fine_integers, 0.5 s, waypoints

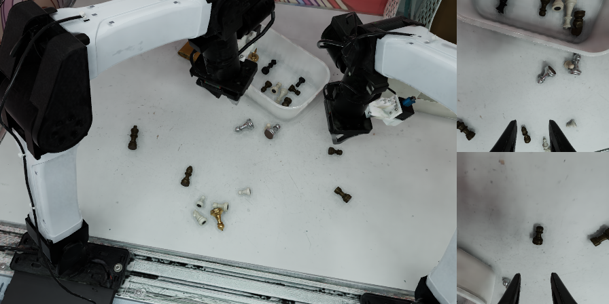R 314 -135 78, 2 1 -100, -98 -20 -2, 31. L 328 79 126, 12 -8 -99, -32 -95 4, 35. Camera -121 3 717, 48 8 -87, 17 -98 1
31400,-13538,7846,-24209,19759,-104,3112,32768,7927,12639,30363,-4872,2032,3542

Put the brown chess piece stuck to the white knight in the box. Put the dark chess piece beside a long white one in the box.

31004,-14186,5988,-23050,21440,20,3198,18844,13936,6106,31453,-694,-134,3666
